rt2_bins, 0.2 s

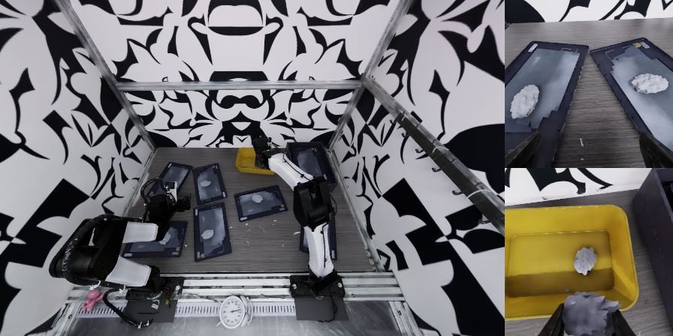R 531 -138 118, 60 -12 -79, -17 -99 3, 42. L 374 295 52, 88 -3 -47, -4 -100 -2, 94. Camera -49 -55 801, 62 -1 -78, -1 -100 1

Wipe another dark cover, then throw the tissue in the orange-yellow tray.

0 140 133 124 127 124 134 255 128 128 128 128 128 128 0
